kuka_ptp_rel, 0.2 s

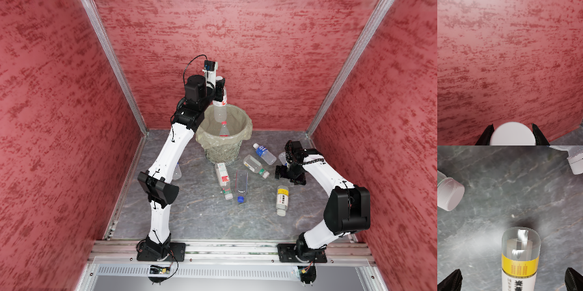R joints 5 92 71 -63 -1 19, 301 -276 109, 9 1 -100, -24 -97 -3, 88. L joints -24 117 140 -21 0 -1, 531 64 517, 91 -41 3, -41 -91 2, 30. Camera -126 68 903, 63 -1 -77, 1 -100 1

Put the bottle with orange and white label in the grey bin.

R: PTP_REL {A1 -0.01, A2 0.06, A3 0.13, A4 -0.21, A5 0.02, A6 0.06}
R: GRIP(88.4)
L: PTP_REL {A1 0.02, A2 -0.11, A3 -0.34, A4 0.36, A5 0.09, A6 -0.06}
L: GRIP(0.0)
